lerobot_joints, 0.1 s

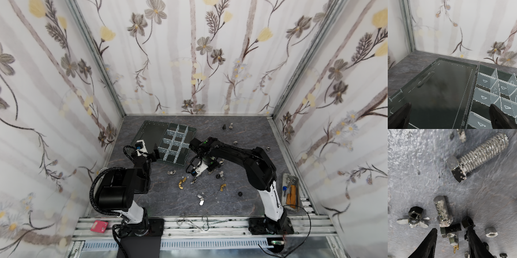R joints 47 123 96 -66 13 -76, 298 -37 55, 13 -20 -97, 84 55 0, 36. L joints 1 91 14 68 -6 -8, 377 323 132, 98 10 -16, 12 -98 12, 93. Camera -125 80 907, 63 -2 -77, -1 -100 2
{"right_j1.pos": 47.0, "right_j2.pos": 123.3, "right_j3.pos": 96.1, "right_j4.pos": -65.8, "right_j5.pos": 13.4, "right_j6.pos": -76.0, "right_grip.pos": 39, "left_j1.pos": 1.4, "left_j2.pos": 91.4, "left_j3.pos": 14.1, "left_j4.pos": 68.0, "left_j5.pos": -6.5, "left_j6.pos": -8.3, "left_grip.pos": 100}

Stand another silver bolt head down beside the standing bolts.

{"right_j1.pos": 48.9, "right_j2.pos": 121.2, "right_j3.pos": 93.5, "right_j4.pos": -66.0, "right_j5.pos": 15.9, "right_j6.pos": -77.5, "right_grip.pos": 39, "left_j1.pos": 1.4, "left_j2.pos": 91.4, "left_j3.pos": 14.1, "left_j4.pos": 68.0, "left_j5.pos": -6.5, "left_j6.pos": -8.3, "left_grip.pos": 100}
